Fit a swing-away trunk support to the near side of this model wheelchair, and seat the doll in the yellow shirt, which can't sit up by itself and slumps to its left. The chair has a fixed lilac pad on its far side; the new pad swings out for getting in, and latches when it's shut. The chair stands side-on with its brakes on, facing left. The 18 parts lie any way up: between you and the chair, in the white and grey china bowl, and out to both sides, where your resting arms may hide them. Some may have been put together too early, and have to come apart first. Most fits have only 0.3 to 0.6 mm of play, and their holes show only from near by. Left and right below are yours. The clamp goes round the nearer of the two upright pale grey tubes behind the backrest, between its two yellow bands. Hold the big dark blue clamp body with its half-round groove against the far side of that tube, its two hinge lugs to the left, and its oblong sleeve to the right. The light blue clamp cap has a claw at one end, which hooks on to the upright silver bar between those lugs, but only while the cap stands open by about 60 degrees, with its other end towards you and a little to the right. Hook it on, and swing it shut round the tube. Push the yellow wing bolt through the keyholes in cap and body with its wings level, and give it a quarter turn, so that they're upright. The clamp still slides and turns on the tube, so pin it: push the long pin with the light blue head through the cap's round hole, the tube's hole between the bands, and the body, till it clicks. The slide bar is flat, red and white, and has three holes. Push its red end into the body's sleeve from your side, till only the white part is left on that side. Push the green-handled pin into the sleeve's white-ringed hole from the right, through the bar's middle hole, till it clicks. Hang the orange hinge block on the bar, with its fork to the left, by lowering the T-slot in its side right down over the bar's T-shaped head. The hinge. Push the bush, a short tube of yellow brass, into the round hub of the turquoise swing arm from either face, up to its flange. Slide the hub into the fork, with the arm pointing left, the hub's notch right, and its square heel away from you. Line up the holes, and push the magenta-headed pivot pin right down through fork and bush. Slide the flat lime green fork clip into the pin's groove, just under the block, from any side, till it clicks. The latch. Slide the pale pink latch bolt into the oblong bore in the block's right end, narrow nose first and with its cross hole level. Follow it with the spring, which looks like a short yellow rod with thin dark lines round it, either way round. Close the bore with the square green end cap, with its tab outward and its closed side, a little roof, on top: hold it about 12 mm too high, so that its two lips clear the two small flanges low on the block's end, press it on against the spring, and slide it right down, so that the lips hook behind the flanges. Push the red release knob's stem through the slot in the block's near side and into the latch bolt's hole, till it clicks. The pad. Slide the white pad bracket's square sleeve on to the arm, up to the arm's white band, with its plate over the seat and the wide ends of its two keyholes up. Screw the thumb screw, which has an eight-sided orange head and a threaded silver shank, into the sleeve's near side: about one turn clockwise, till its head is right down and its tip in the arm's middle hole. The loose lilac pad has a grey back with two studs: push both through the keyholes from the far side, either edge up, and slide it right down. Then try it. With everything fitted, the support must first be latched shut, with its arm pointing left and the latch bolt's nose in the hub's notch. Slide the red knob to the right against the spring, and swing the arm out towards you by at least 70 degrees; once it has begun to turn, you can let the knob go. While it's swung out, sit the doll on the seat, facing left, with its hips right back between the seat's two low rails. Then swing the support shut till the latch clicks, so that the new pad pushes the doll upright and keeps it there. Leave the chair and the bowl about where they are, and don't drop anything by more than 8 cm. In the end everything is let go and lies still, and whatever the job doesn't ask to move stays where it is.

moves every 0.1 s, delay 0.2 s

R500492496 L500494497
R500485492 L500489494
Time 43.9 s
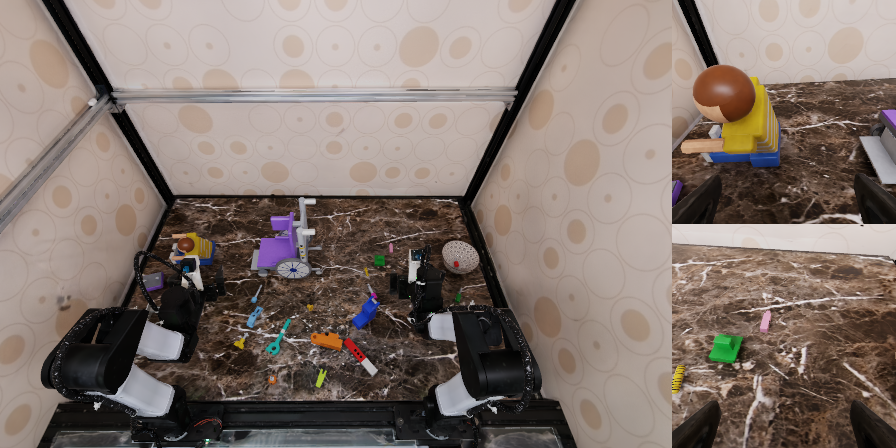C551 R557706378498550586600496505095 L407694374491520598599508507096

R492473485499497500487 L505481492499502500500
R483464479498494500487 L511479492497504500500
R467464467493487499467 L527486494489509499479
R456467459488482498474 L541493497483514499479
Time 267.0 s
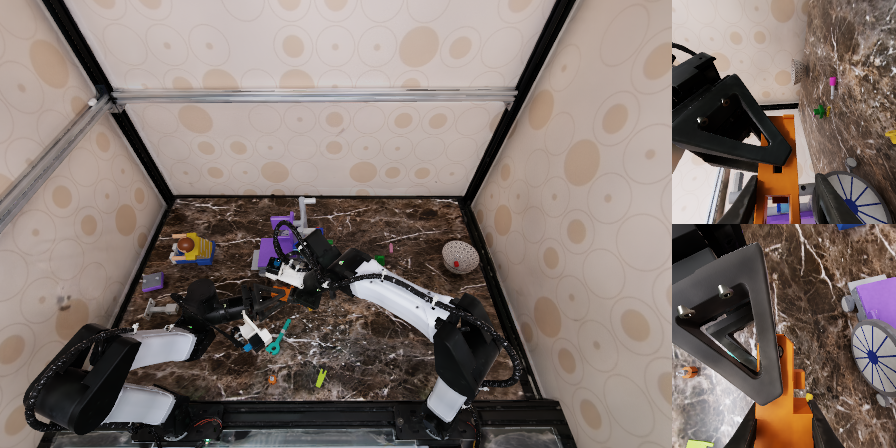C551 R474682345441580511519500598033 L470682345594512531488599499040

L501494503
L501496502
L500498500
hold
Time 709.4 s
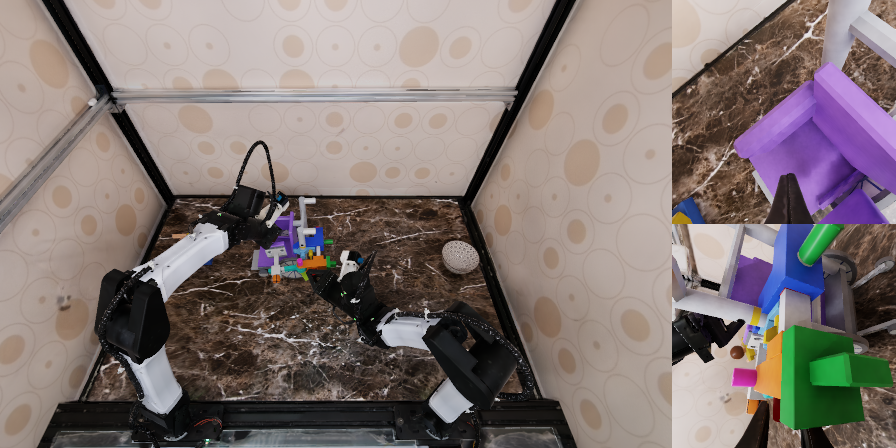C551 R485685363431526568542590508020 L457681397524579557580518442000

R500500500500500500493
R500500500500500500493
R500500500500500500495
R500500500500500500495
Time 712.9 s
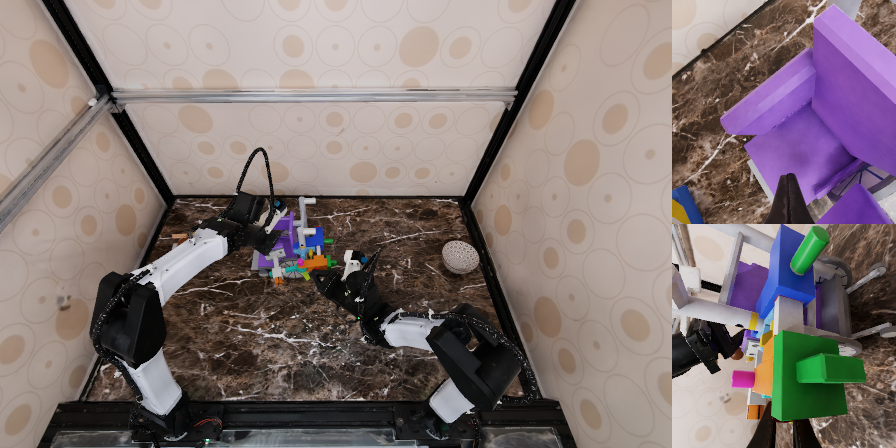C551 R487685364431526568542590508013 L454684392520580556582517446000

R511506507499506498500 L492490489503493499500
R511506507499506498500 L493490489503493499500
R511506507499506498500 L493490490503493499500
R511506507499506498500 L492490490503493498500
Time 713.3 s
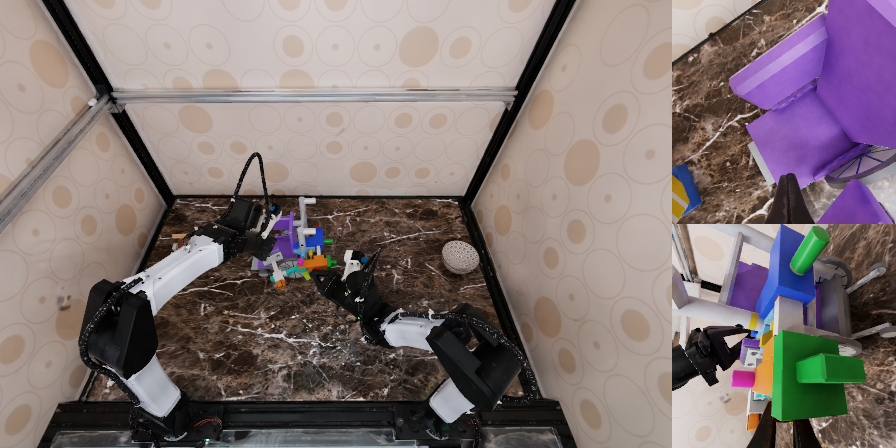C551 R487685364431526568542590508013 L452684389515580557586518452000

R511506507499506498500 L494490492503495498500
R511506507499506498500 L495490493503495499500
R511505507499506498500 L495490493503495499500
R511506507499506498500 L495489492503494499500
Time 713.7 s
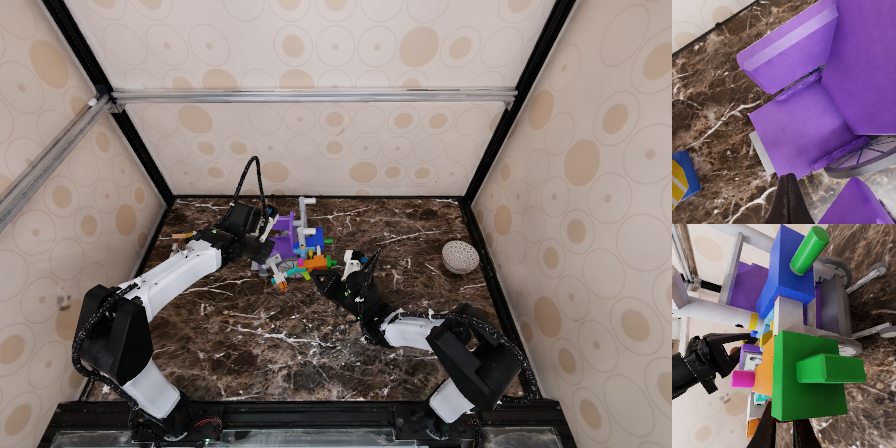C551 R487685364431526568542590508013 L450685386512581558588517457000

R511506507499506498500 L494490491503494498500
R511506507499506498500 L495490493503496499500
R511505507499506498500 L496490495503497499500
R511506507499506498500 L498489498503498499500
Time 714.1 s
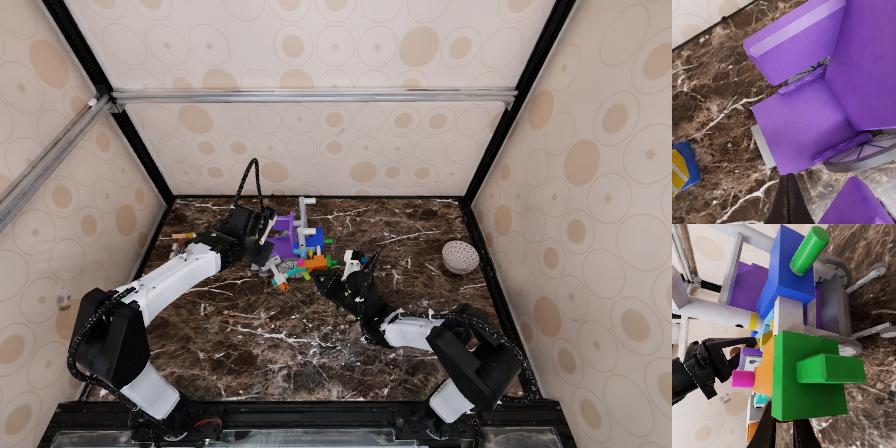C551 R487685364431526568542590508013 L450685384510580559590518460000

R511506507499506498500 L498489498503499499500
R511506507499506498500 L498490498503499499500
R511506507499506498500 L498490498
R511506507499506498500 L498490499
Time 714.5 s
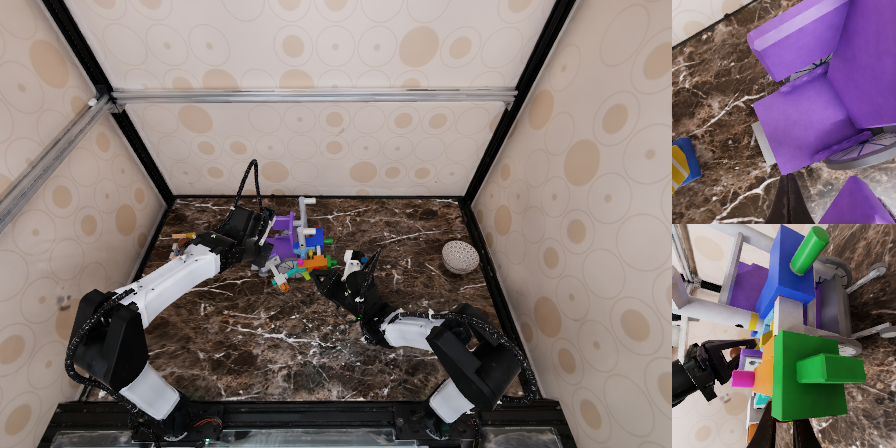C551 R487685364431526568542590508013 L449685384509580559591518462000

R511506507499506498500 L499493500
R511506507499506498500 L499496501
R511506507499506498500 L500499501
R511506507499506498500
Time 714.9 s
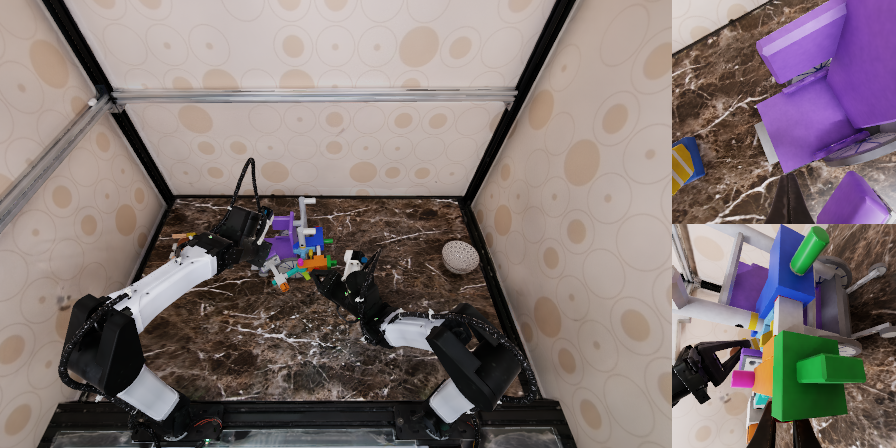C551 R487685364431526568542590508013 L449682383509579561591518463000

R510506507499506498500
R508504505499505498500
R506503503499503499500
R503502502499502499500
R501501501500501500500
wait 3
R501501501500501500515
R501501501500501500515
R500501500499500500510
R496500496
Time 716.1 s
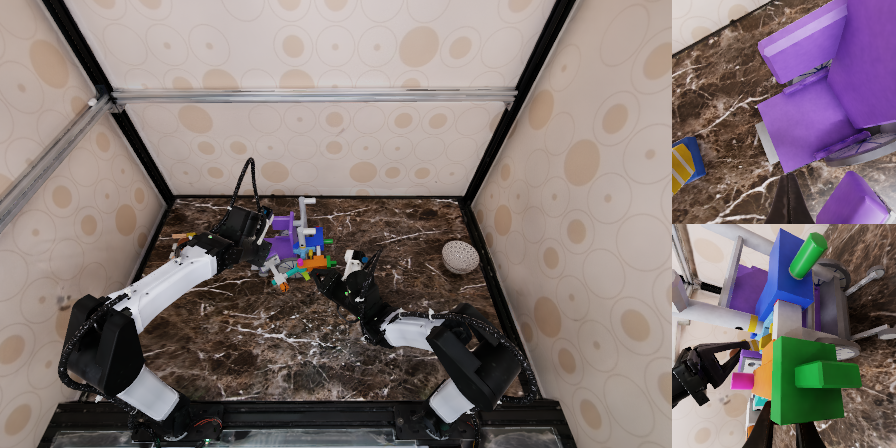C551 R488685364433526569542590507022 L449682383509579561591518463000

R496500497
R496500497
R496499497
R496500497
R496500497
R496499497
R497499497
R497499498
R497499498
R497498498
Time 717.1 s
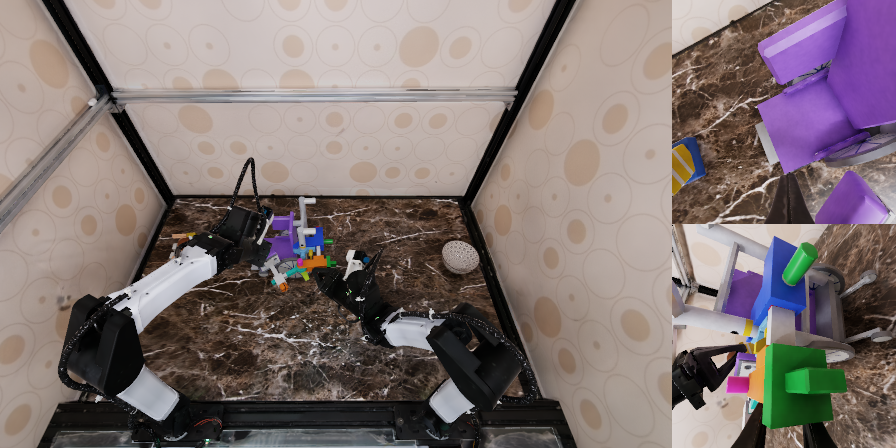C551 R489685365433527570543590506027 L449682383509579561591518463000

R498498499
R498498499
R498498499
R499498500
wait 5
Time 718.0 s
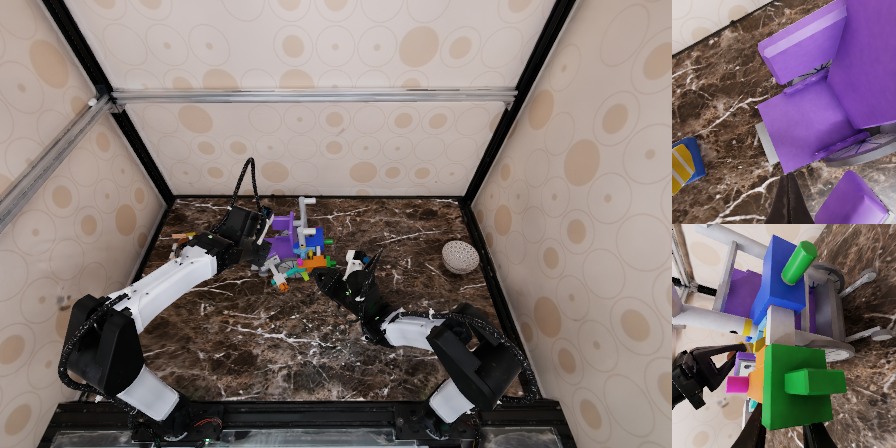C551 R488685365433527569543590506027 L449682383509579561591518463000

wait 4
R508495492
R517492483
R536486481503502495500
R551489482503504488500
R569492492504508476500 L497501495500497500500
R580497497503510465500 L495501490500494500500
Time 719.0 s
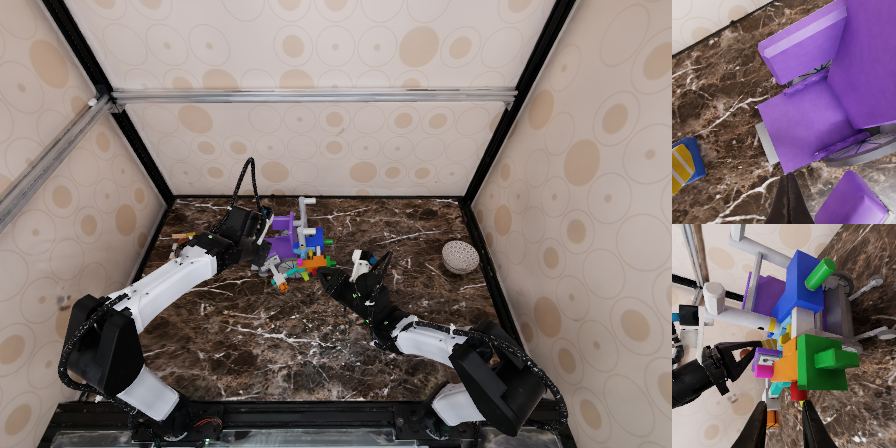C551 R496675360434522572541590511027 L449682383509579561591518463000

R587508494500511456500 L493502482499490500500
R588511490497510452500 L490503473499487500500
R587517484493508449500 L488502465499483500500
R586523481490507447500 L487503460499481500500
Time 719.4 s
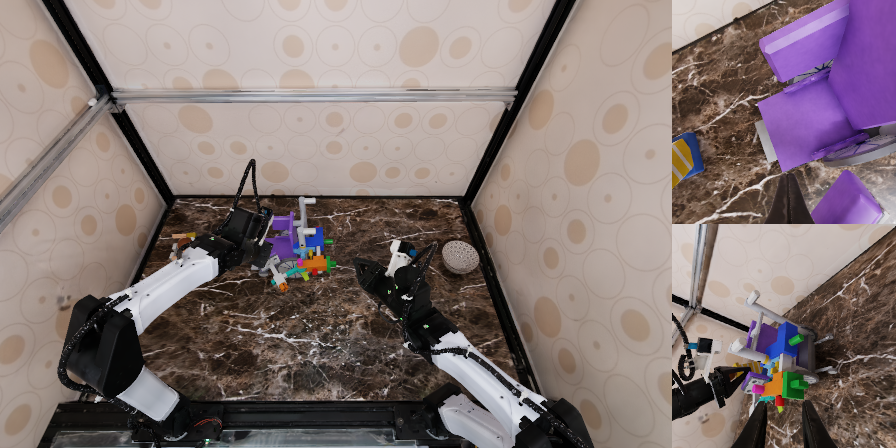C551 R520665361450528582562577512027 L449682382507578562593518468000

R578528481486504449500 L489505459498479500500
R571530481483503452500 L489508459497478500500
R560527483482500458500 L490509460497479501500
R551523485483498464500 L491509461496479501500
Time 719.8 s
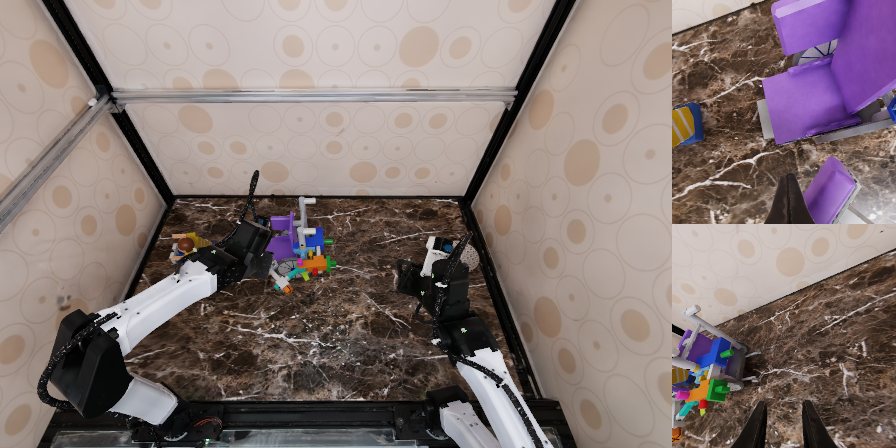C551 R546664358478546586590543500027 L450681372498577563597517482000

R539520487485497471500 L492509462496480502500
R530517489486497477500 L494509464496481501500
R517514492490497485500 L496507467496482502500
R510510496493498490500 L496507470496483502500
